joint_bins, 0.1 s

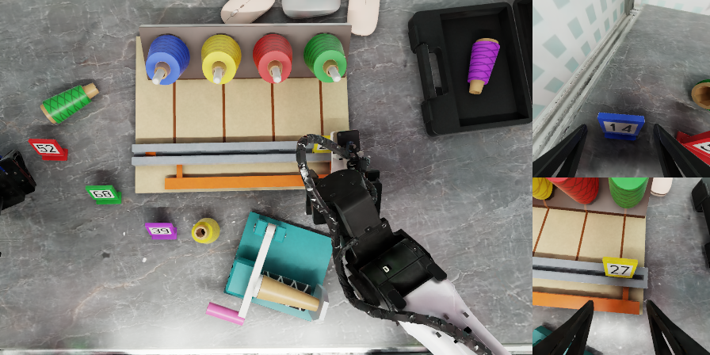R joints 32 92 50 -14 16 21, 348 -140 70, 61 5 -79, 12 -99 3, 67. L joints 20 95 32 22 -3 -1, 362 450 27, 68 32 -66, 41 -91 -2, 85. Camera 278 -4 719, 10 -3 -99, 0 -100 3

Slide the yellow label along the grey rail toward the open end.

127 132 129 129 126 126 189 128 120 126 123 127 127 239
